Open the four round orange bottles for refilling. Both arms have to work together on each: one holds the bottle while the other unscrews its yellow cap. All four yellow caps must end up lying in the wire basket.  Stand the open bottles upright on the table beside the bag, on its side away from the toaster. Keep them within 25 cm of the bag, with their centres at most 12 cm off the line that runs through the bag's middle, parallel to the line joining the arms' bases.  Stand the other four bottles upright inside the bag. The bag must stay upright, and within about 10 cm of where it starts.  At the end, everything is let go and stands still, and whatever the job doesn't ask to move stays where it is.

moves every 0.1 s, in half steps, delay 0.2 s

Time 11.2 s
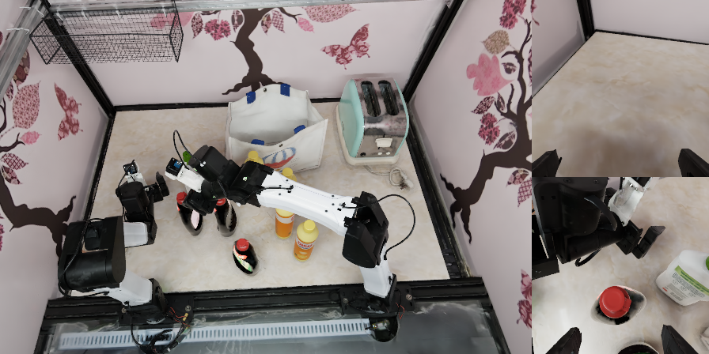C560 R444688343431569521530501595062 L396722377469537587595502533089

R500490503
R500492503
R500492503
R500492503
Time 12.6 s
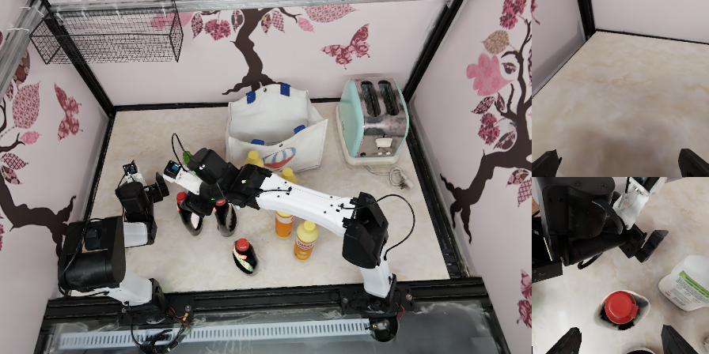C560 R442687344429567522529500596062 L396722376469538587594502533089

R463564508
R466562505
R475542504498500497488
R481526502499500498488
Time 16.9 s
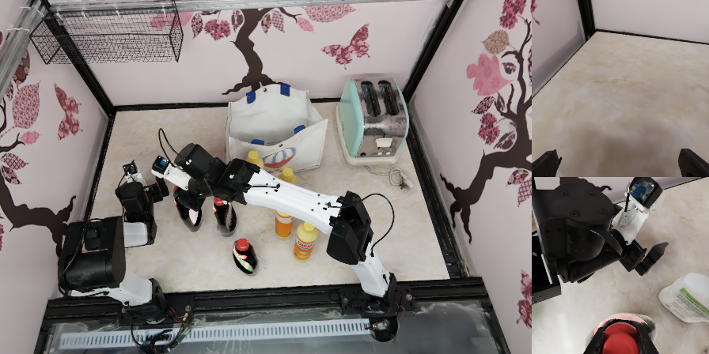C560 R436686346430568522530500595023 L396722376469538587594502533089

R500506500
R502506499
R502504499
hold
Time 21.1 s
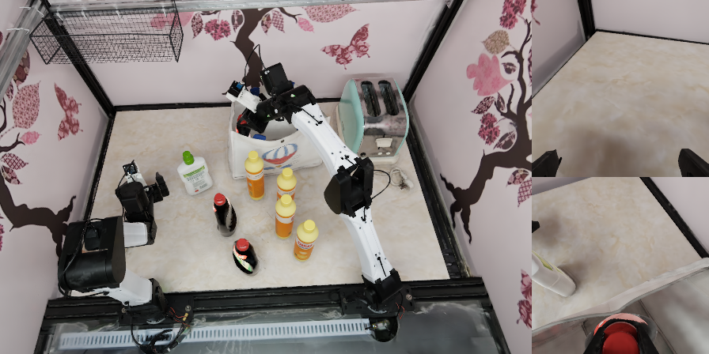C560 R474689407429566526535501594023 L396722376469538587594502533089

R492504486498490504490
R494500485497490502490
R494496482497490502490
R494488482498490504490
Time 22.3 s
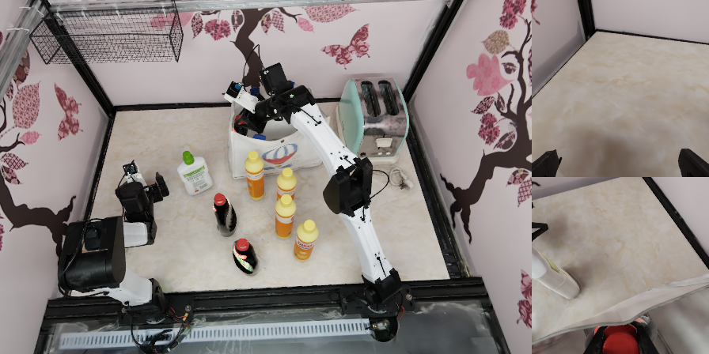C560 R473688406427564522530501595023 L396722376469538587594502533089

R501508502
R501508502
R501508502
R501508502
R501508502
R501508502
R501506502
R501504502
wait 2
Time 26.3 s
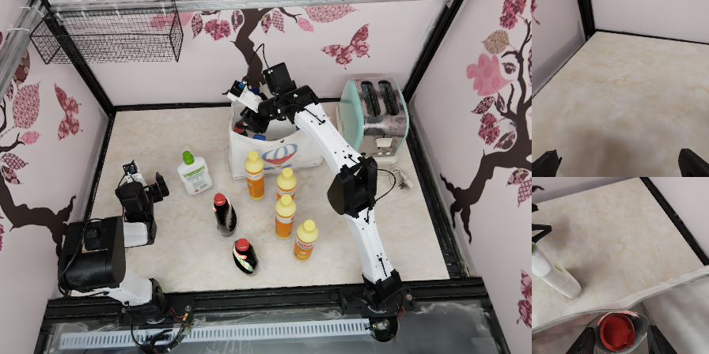C560 R475685405425562523530501596041 L396722376469538587594502533089

hold
R498512501
R498512501
R498512501
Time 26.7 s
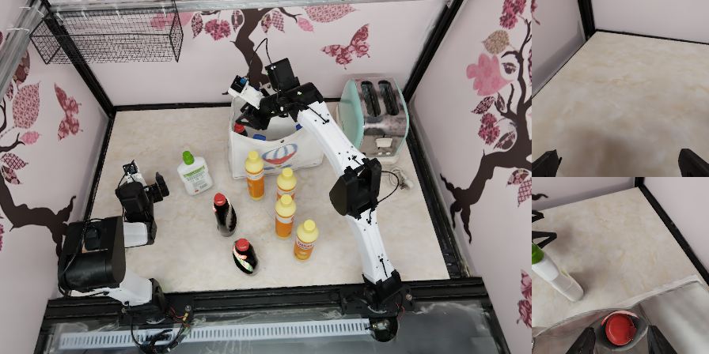C560 R475681405424560523529500596041 L396722376469538587594502533089

R498512501
R500512503
R500512503
R498512501
R498512501
R500510503
R500506503
R498504504
R498504504
R498504504
R498504504
R498504504
R500504503
R500502503
R500504503
R498504501
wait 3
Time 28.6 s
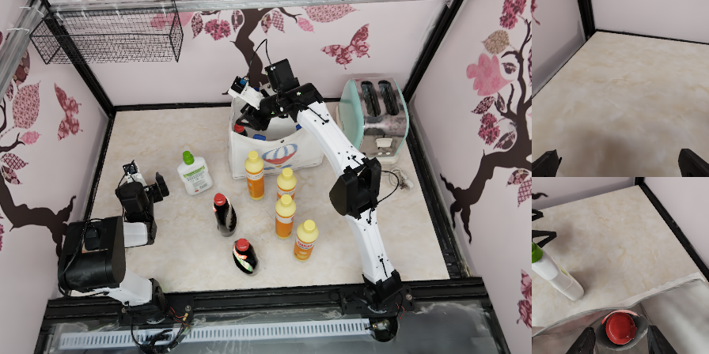C560 R475682405424561523529500596041 L396722376469538587594502533089

R500504500
R508476481496504495500
R517448460493510490500
R519424438493514490500
R514414419494514492500
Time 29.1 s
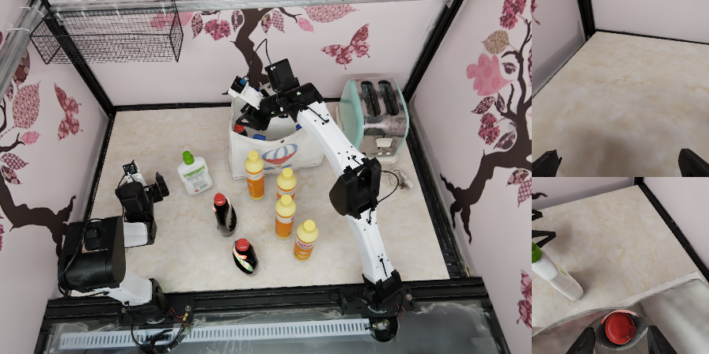C560 R476680404425562524531501595041 L396722376469538587594502533089

R506422408497512492500
R504418409503510498500
R506430415504510499500
R507444422506512501500
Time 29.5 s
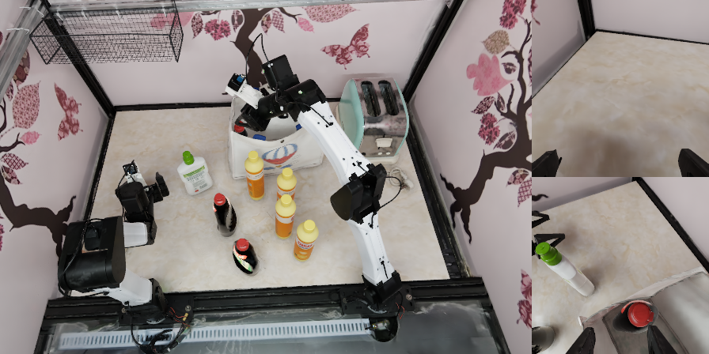C560 R476672394429565526536501593041 L396722376469538587594502533089

R501456422507514502520
R497462417507514502520
R493464410508514504511
R491464409509516506500
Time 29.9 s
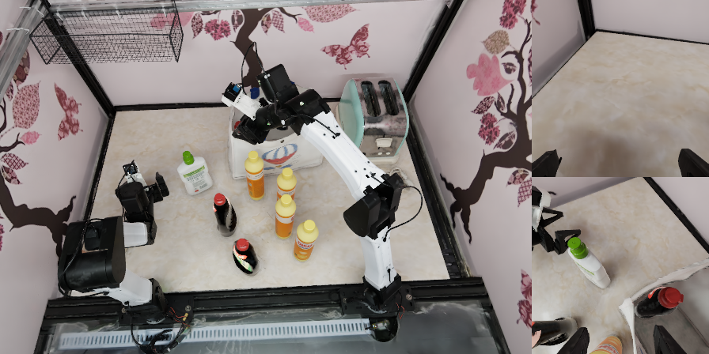C560 R475671381433568528540502592060 L396722376469538587594502533089

R492476403510518507500
R491486399509522508500
R490504397508522507500
R487516400506524508500
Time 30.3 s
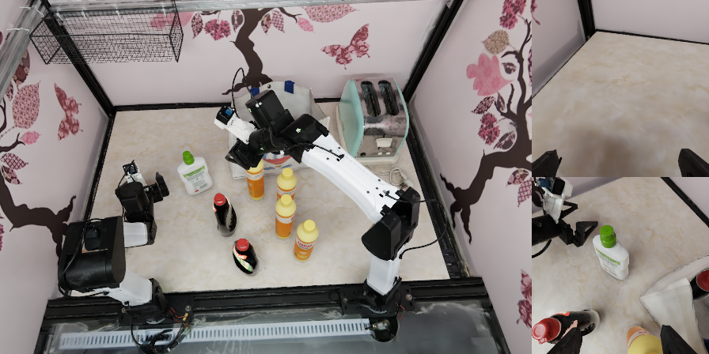C560 R473673363435570531544501590061 L396722376469538587594502533089

R486526415505522506500
R488532431504520505500
R491526452505516504500
R494524459504512502500
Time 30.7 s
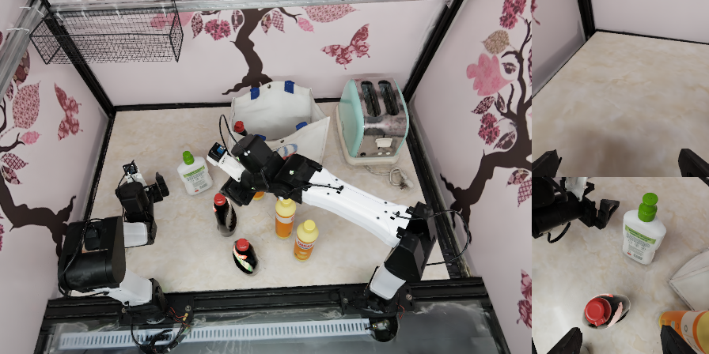C560 R469683345439572533548501588061 L396722376469538587594502533089

R499500476505510504500
R503480490506508508500
R506470501507506510500
R508472501506506508500
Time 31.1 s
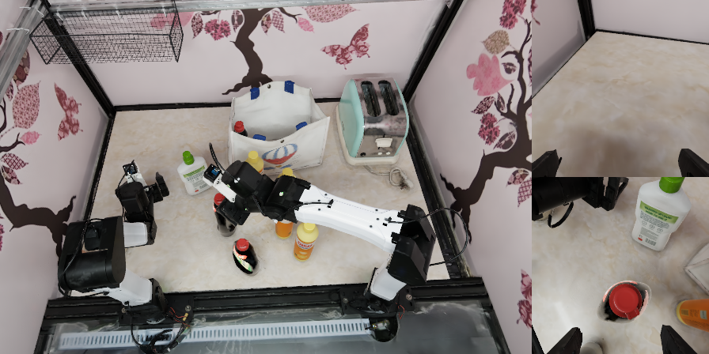C560 R468689340442574534551500586061 L396722376469538587594502533089

R510474500505504506500
R510474497505504506500
R508476497505502506500
R505484496
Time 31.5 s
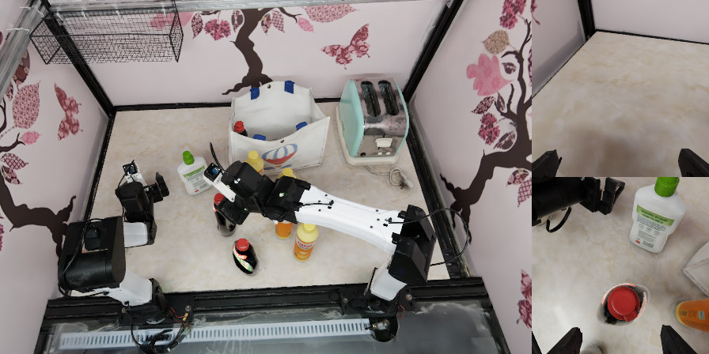C560 R468688341442573536553500585061 L396722376469538587594502533089

R500494497
R499504498
R499506498
R499504498
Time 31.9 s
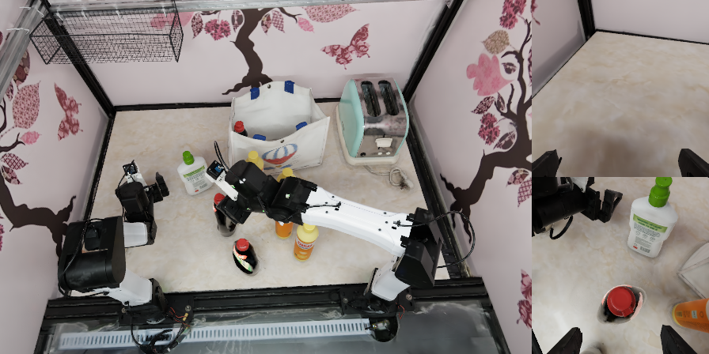C560 R469685341440570538553500585061 L396722376469538587594502533089

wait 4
R489522508499508498500
R475540516499516498500
R467554523499516498500
R465564527499514498500
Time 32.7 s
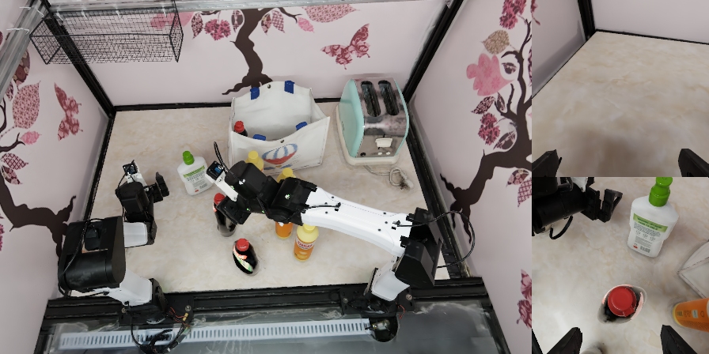C560 R468686341441570539555500583061 L396722376469538587594502533089

R473552528500510500500
R476538525501506502500
R482522519501504502489
R489516516501504502489
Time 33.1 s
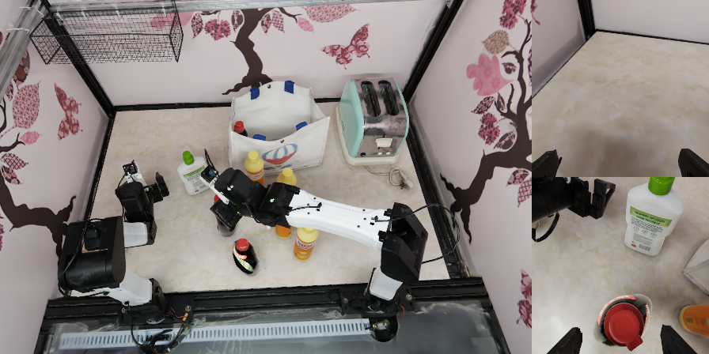C560 R463694343444571542559500581061 L396722376469538587594502533089

R496512511500504500493
R497512510
R499514508
R500514507
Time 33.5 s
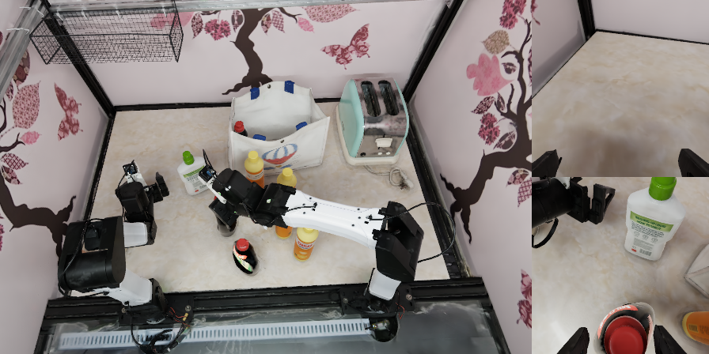C560 R462695344443570542560500580050 L396722376469538587594502533089

R500514507499502496488
R502510506500500497488
R501504504500500497493
hold
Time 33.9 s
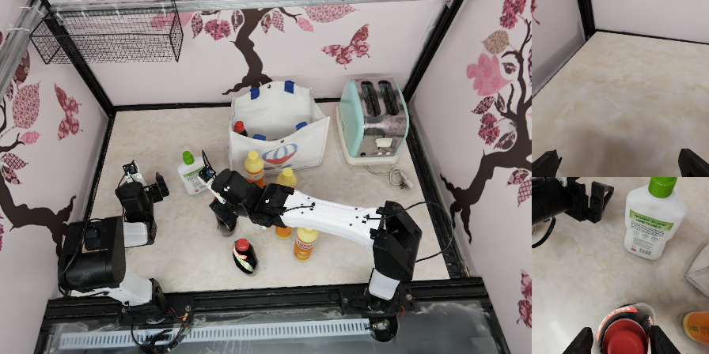C560 R462696345444571543560500580039 L396722376469538587594502533089

hold
hold
R500498500500498500462
R500498500500498500462
R499498498500498500472
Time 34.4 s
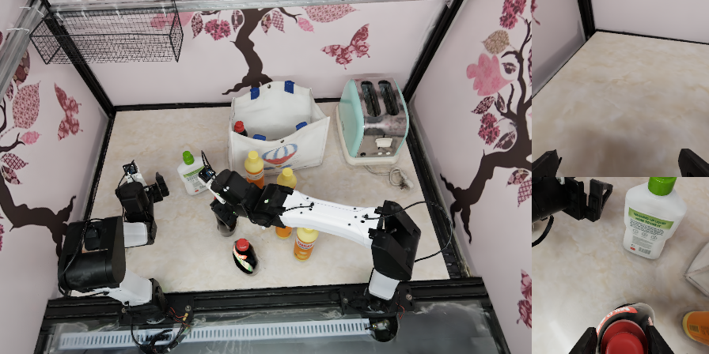C560 R462697345444571543561499580028 L396722376469538587594502533089

R499498498498498501476
R499498498500498500476
R499498498500498500476
R494460499502500506490
R490422503506500511490
R491424504506500511490
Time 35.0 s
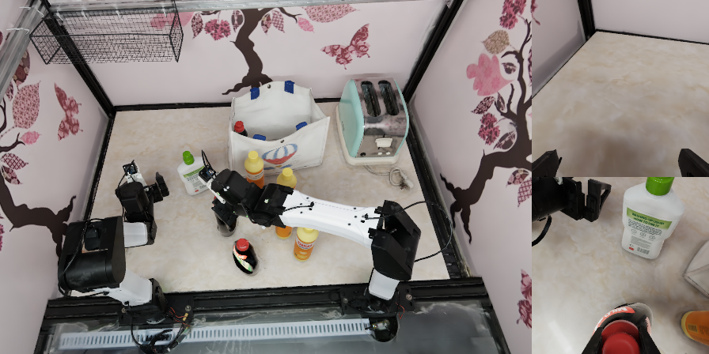C560 R462697345444571543561499580024 L396722376469538587594502533089

R488428507506500515490
R483430510510500520490
R480430513511502522490
R478428514512502523490
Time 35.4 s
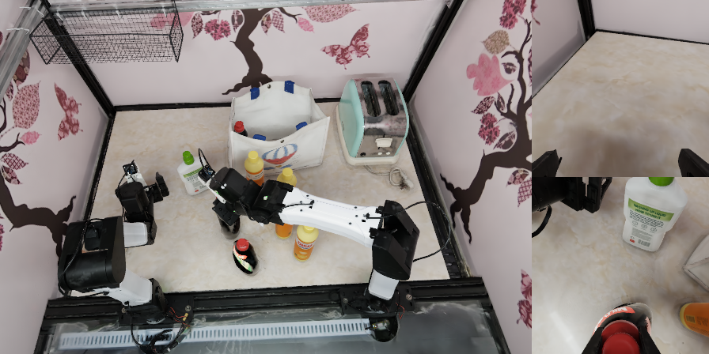C560 R463696343448575540559499580024 L396722376469538587594502533089

R478428514512502523490
R483426510509502516490
R490428507506502511490
R496442505505502506490
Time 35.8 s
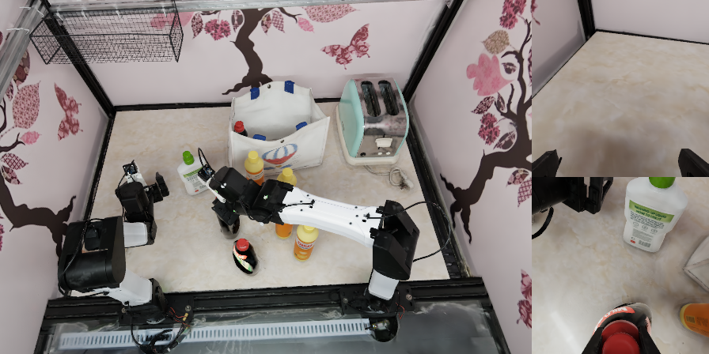C560 R462694344446574541559499580024 L396722376469538587594502533089

R502472503
R509496498
R510502500
R505496504
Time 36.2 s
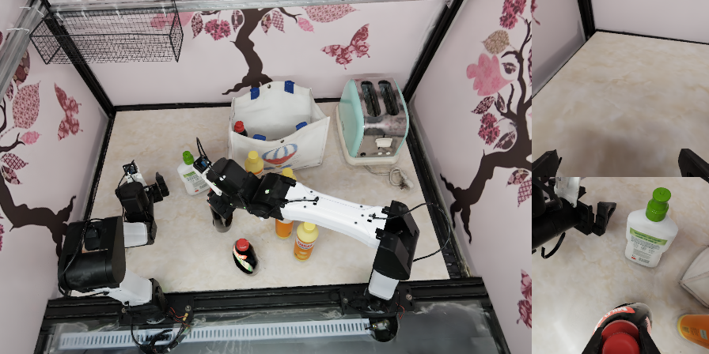C560 R461687345444572542559500580024 L396722376469538587594502533089

R502492503
R501492504
R501492504
R501492504
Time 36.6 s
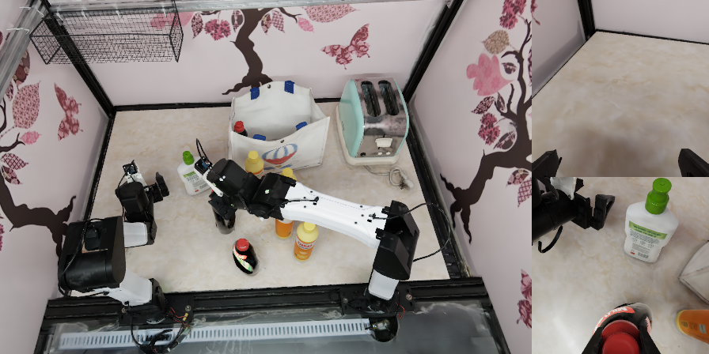C560 R462687345445572542560499580024 L396722376469538587594502533089

R500492503
R498492501
R498492501
R498494501
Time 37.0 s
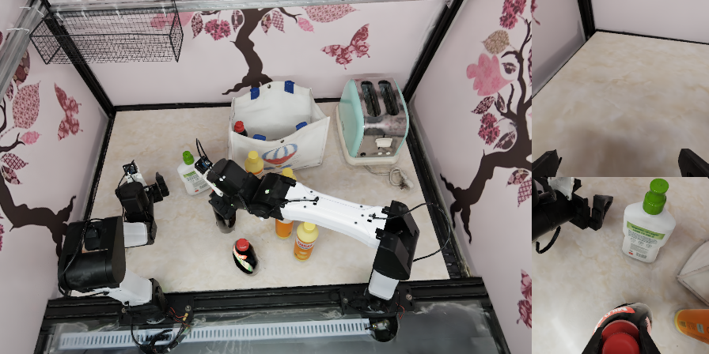C560 R462687345445572542560499580024 L396722376469538587594502533089

R498494501
R500470500
R499446498
R504402505501502504490
R508374511501502504490
R522368526500506507490
R535388539496510505490
R548416554494514502490
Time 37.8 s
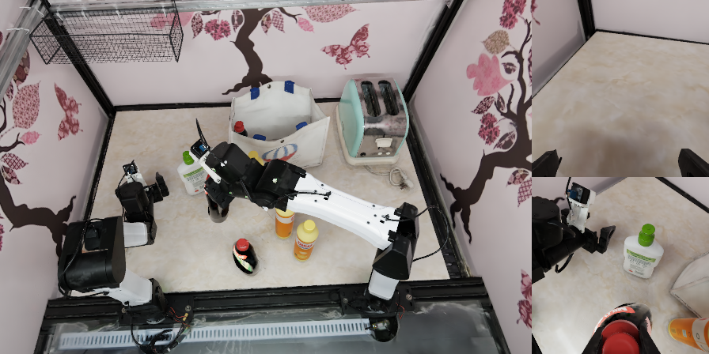C560 R461661347438563547561502579024 L396722376469538587594502533089

R551432561494514502490
R555440569498510504490
R557438575503508508490
R560446590510502507490
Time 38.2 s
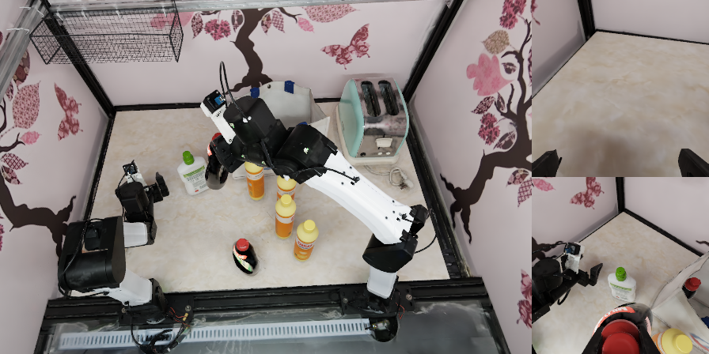C560 R471639358437554556569505572024 L396722376469538587594502533089

R562454601516498505490
R557484615519492498490
R547506622521488492490
R527542622516480485490
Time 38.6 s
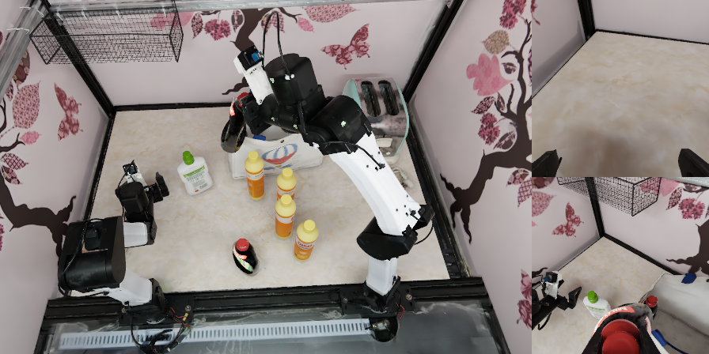C560 R487626374439544566574503567024 L396722376469538587594502533089

R510562623514474482490
R492590609506466481490
R484608598500460480490
R472628576493456480490
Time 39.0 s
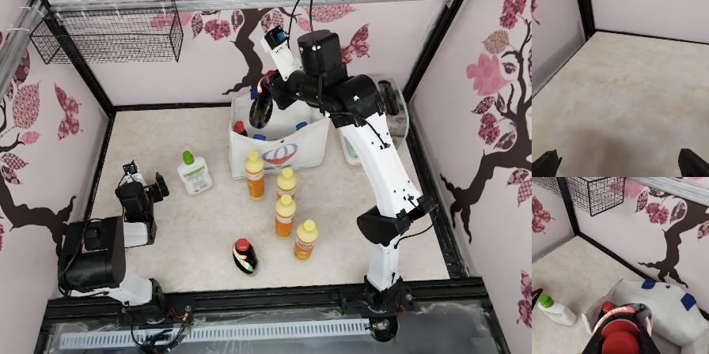C560 R498635394443549566573493568024 L396722376469538587594502533089

R466642561488452481490
R456654541484450485490
R449668529480450487490
R442668513474456492490
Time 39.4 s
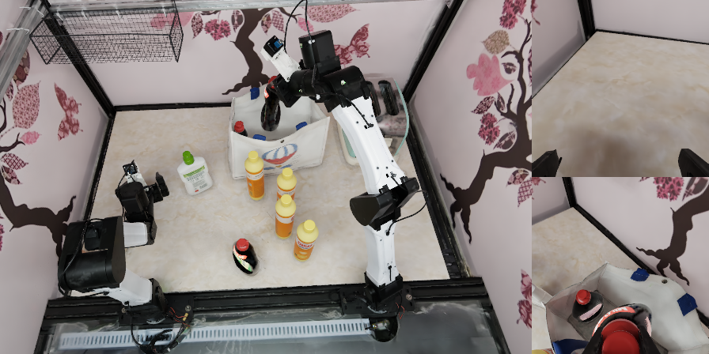C560 R498654406441559555561489578024 L396722376469538587594502533089

R441658505472464496490
R446634501474474499490
R453612501478482501490
R462592499482486503490
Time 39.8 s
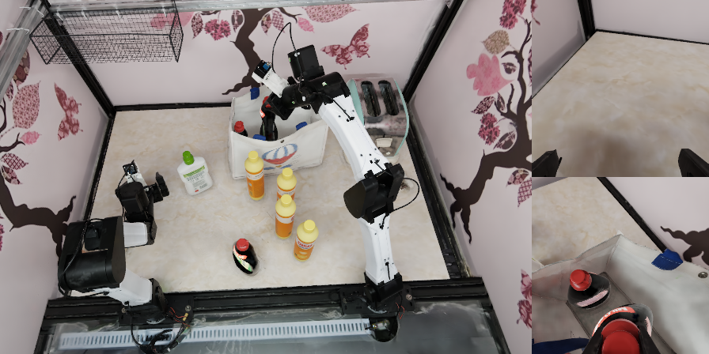C560 R494676409440569540550494586024 L396722376469538587594502533089

R464582499487488502490
R467568493488488504490
R470554487488488504490
R472546486488488504490
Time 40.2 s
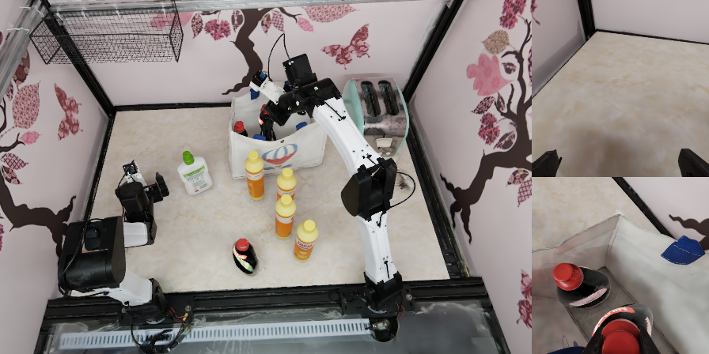C560 R493684411440570538550496586024 L396722376469538587594502533089

R475538484488490504490
R475538484488490504490
R477540482487490502490
R478538481485490504490
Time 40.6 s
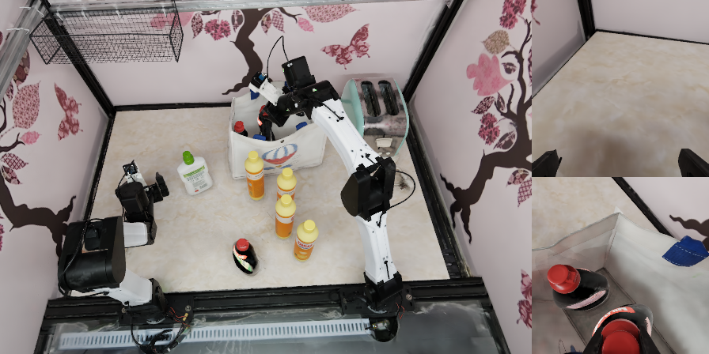C560 R492685411440570539550495586024 L396722376469538587594502533089

R482530483488492504490
R490520487491494502490
R497508492
hold
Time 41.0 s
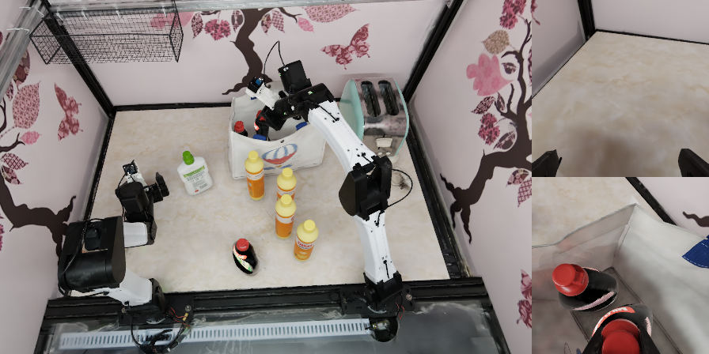C560 R489690409438571532546500589024 L396722376469538587594502533089

R504494499
R504494499
R504494499
R504494499
R504494499
R503494500
R503494500
R503492500
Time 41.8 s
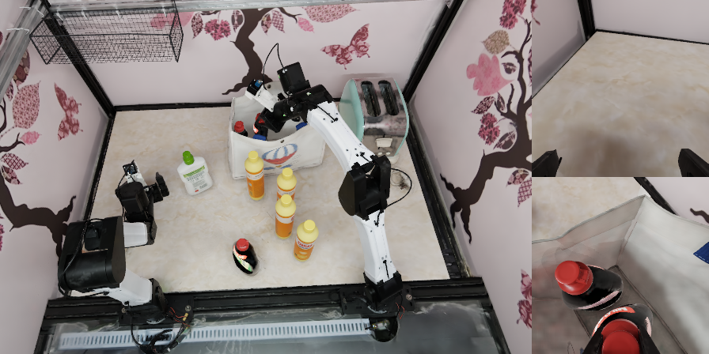C560 R489691409437571531546501589024 L396722376469538587594502533089

R502492503
R502492503
R502492503
hold
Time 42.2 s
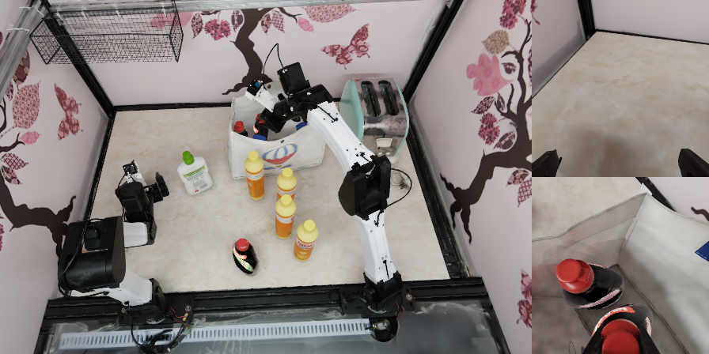C560 R489690409437572531546501589024 L396722376469538587594502533089

hold
R498496504505500504490
R496492505509500508490
R496510505508500507490
R498518501506500505490
R500512497504500505490
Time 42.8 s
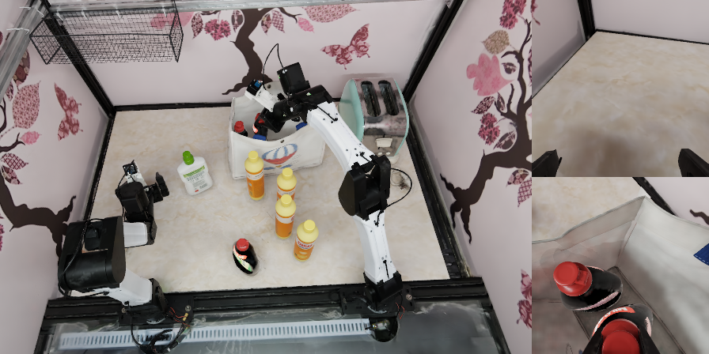C560 R488693409437571531546501589024 L396722376469538587594502533089

R504514495502500503490
R509548486491502494490
R519580478479504486490
R519578478478504487490
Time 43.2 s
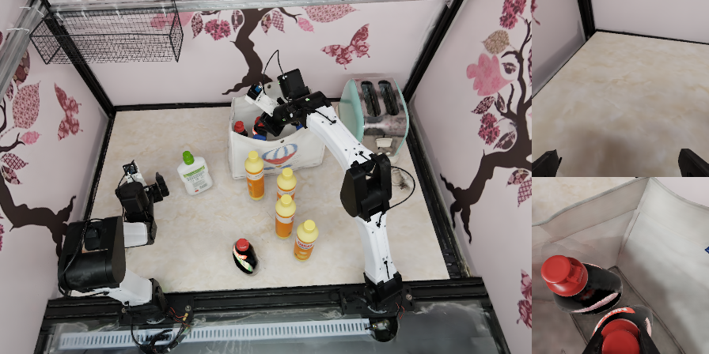C560 R488695409435569532545501589024 L396722376469538587594502533089

R520578480478504487490
R519578478479504486490
R517578480479504486490
R519578478479504486490
R520578480479504486490
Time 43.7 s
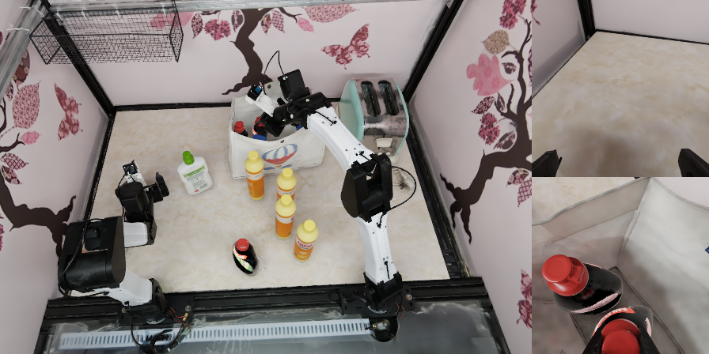C560 R488695409435569532545501589024 L396722376469538587594502533089

R512540489488504491519
R504500495497502500519
R508476494499502498516
R514448495
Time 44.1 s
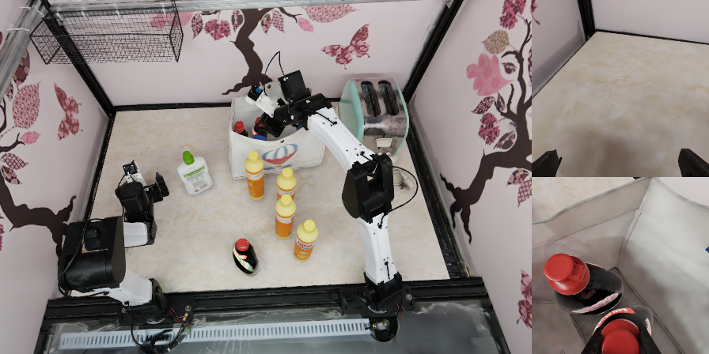C560 R488696409435569532545501589041 L396722376469538587594502533089

R517422492
R520404493
R518434491
R516478491493500498500
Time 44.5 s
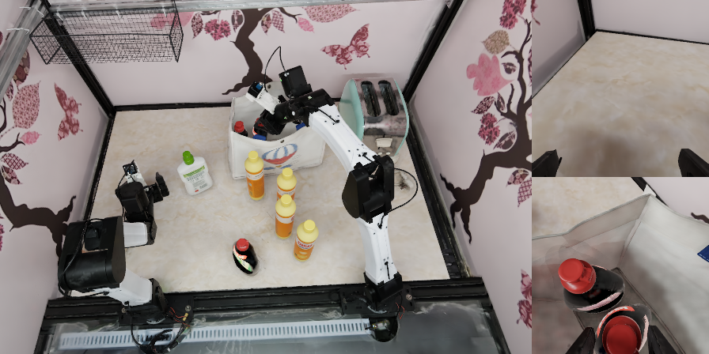C560 R489686408434567534545499589041 L396722376469538587594502533089

R510518490488500494500
R507522492491500494500
R504514499495500496500
R503510500
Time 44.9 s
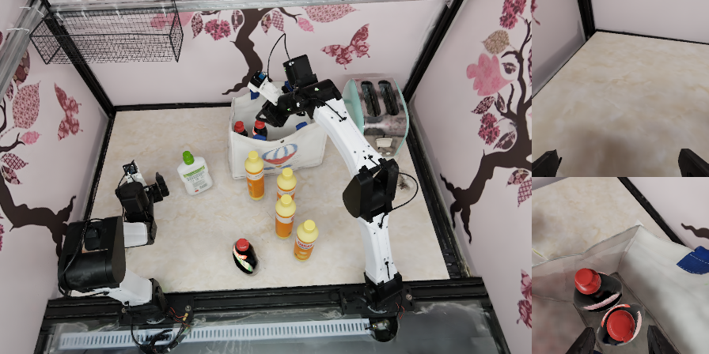C560 R491681407435568533546500589041 L396722376469538587594502533089

R502508503
R502506503
hold
hold
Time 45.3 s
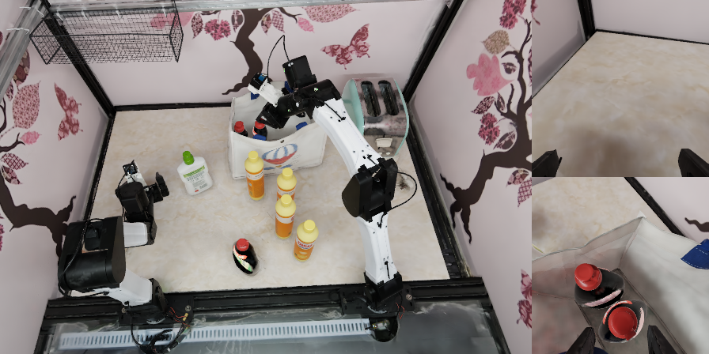C560 R491683407435569532545501589041 L396722376469538587594502533089

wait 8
R504474495498504501500 L517488500496518501500
R508450487496508505500 L536476498492538499500
R519432476493522510500 L532464496489548498500
R529434466486532515500 L526464498487554500500
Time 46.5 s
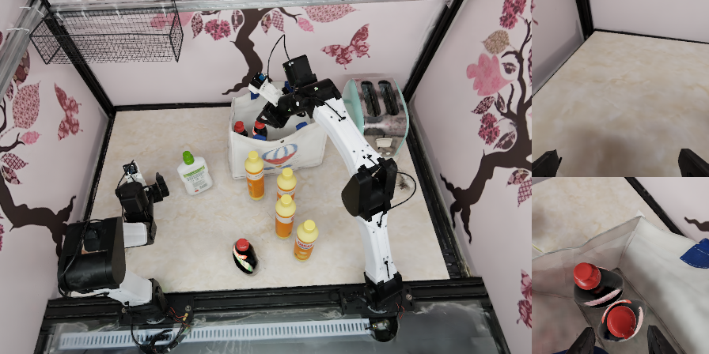C560 R491679407435568533546500589041 L397720376473538589596502528089

R541444451476544518500 L533466497480568500500
R544434449478550521500 L552470493474582502500
R547438449475556524500 L567468489472588503500
R550448450472558526500 L577470482474590502500
